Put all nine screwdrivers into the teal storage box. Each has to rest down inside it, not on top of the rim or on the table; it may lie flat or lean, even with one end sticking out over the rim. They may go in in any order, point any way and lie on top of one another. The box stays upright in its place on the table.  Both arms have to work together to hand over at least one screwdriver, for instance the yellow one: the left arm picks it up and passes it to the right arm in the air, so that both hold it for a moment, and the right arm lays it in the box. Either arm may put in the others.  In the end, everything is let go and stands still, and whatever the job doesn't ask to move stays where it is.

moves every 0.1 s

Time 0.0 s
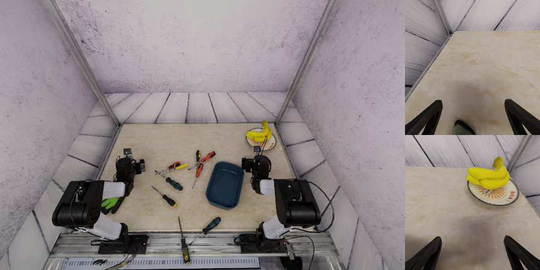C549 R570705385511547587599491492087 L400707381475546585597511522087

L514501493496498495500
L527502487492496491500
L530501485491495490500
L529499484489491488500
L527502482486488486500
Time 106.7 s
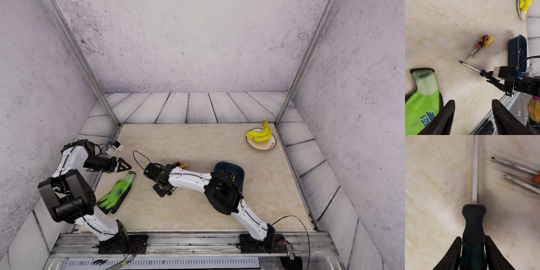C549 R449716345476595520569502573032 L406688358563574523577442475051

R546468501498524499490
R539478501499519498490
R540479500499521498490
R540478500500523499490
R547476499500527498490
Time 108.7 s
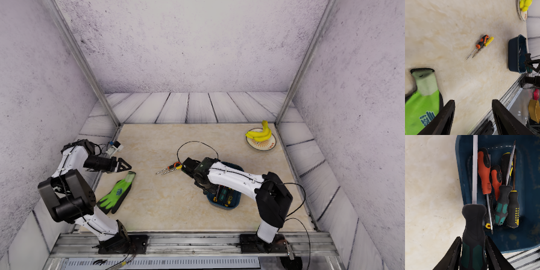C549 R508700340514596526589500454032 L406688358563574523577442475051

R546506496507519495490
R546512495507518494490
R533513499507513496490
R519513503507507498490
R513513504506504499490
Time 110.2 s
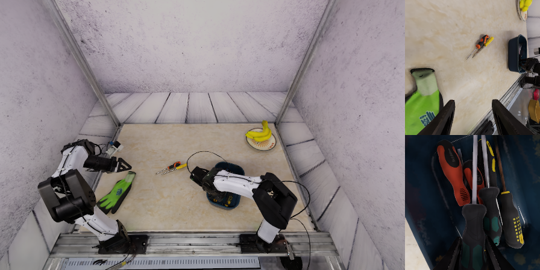C549 R517714339518594527580502440032 L406688358563574523577442475051

R514500500502500494490
R515500499502500494490
R516500499501500494490
R513499499501500495490
R509497500501500497490
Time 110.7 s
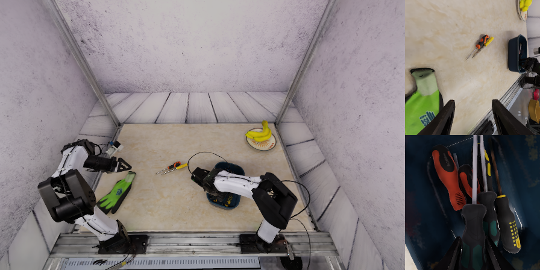C549 R520715339522593529579500439032 L406688358563574523577442475051

R506497499
R504497498
R502497499
R501497499
hold
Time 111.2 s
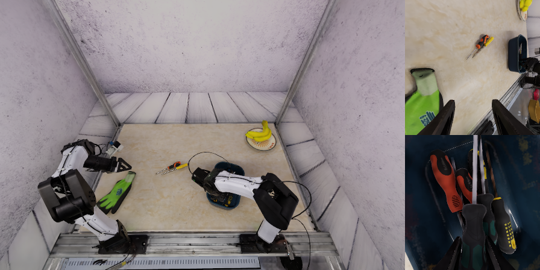C549 R521714339523593529579499439032 L406688358563574523577442475051

hold
hold
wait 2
R499500500500500500514
R499500500500500500512
R499500500500500500511
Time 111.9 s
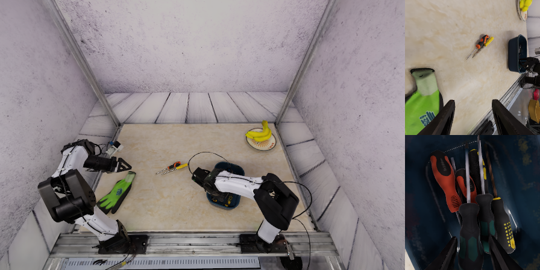C549 R521714339523593529579499439043 L406688358563574523577442475051

hold
hold
hold
R497478502
R495456504
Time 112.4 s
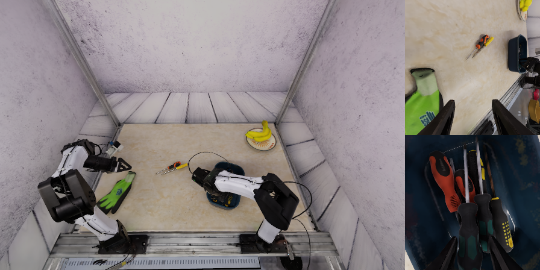C549 R521714339524593528579498439043 L406688358563574523577442475051

R480447518499504506500
R470450527498507511500
R469476529494509513500
R469503524490509512500
R470519519488508511500
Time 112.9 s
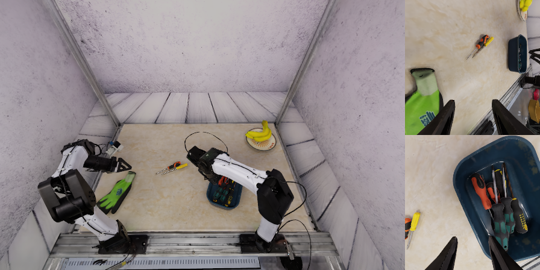C549 R510696352513595529574510433043 L406688358563574523577442475051

R465520520489509514500
R460516524491510517500
R461513524493510517500
R459515526493511518500
R458516527492511518500
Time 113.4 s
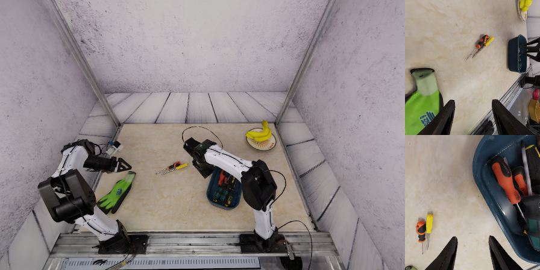C549 R500701361502598520564514424043 L406688358563574523577442475051

R460515527492511518500
R459516528492510518500
R458516527491510518500
R458516527491510517500
R468514518492508513500
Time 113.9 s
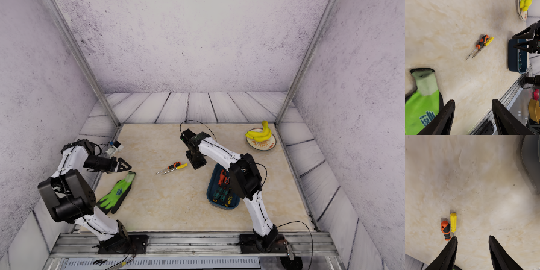C549 R488704372488598515552519417043 L406688358563574523577442475051

R474513512492506511500
R477511509493505509500
R476511512493505508500
R479513511493504507500
R483514507493503506500
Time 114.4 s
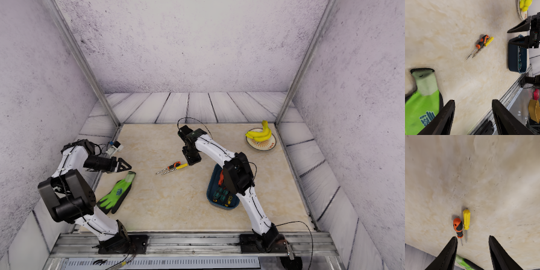C549 R480706379480597512545520413043 L406688358563574523577442475051

R487514504493503505500
R488512504494503505500
R487512505495503505500
R487512505495503505500
R487513505495503505500
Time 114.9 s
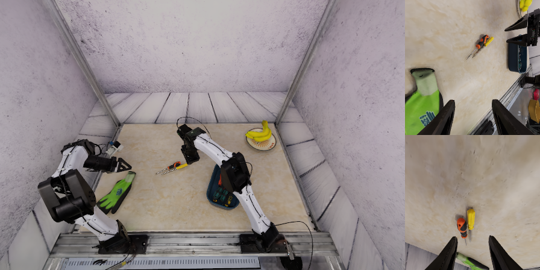C549 R477707381478597510543519412043 L406688358563574523577442475051

R489512503495502504500
R492512501495501504500
R493511500495501503500
R494511500496501503500
R493511500496501503500
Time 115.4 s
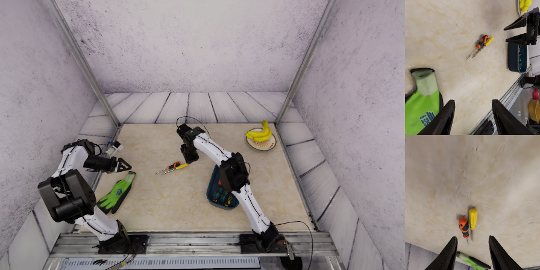C549 R476707381477597509542518411043 L406688358563574523577442475051

R494511499496501503500
R494510500497501503500
R495506501
R496501502
R498499502
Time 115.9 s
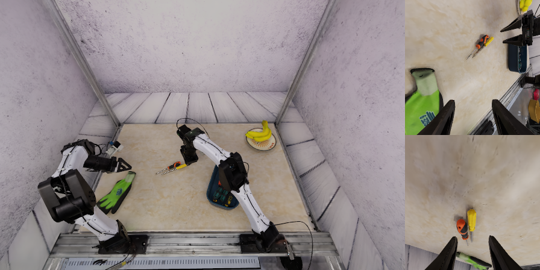C549 R475710381475597506540516410043 L406688358563574523577442475051

hold
hold
hold
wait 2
R500511500
R499520500500501499500
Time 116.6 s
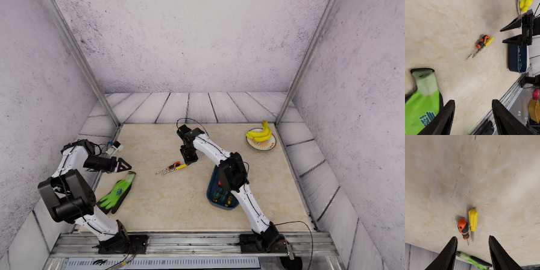C549 R474711381474596506540517410043 L406688358563574523577442475051

R498527500
R497525501
R497518502
R496516502
R496515501
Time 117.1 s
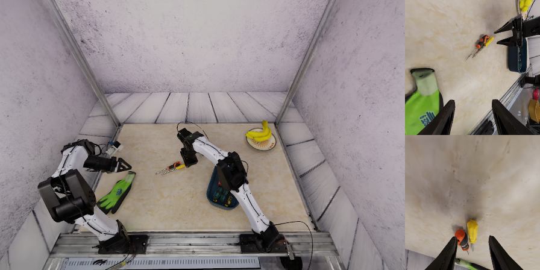C549 R474717382474596507539517410043 L406688358563574523577442475051

R496516500
R496516499
R497515499
R497514499
R497512500
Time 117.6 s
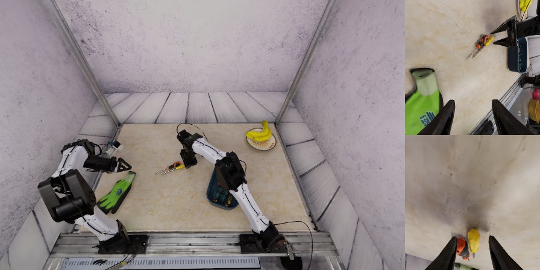C549 R473721383474596506539517409043 L406688358563574523577442475051

R497509499
R498507499
R498504499
R498502499
R498502499
R498502499
R498502499
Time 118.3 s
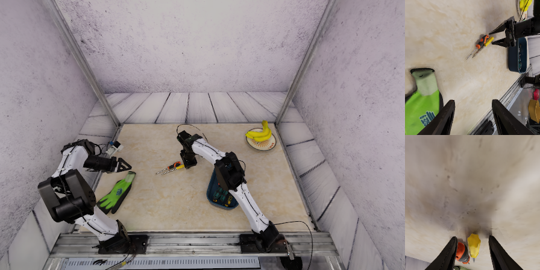C549 R473723383474596506539516409043 L406688358563574523577442475051

R498502499
R498501499
R498500499
hold
hold
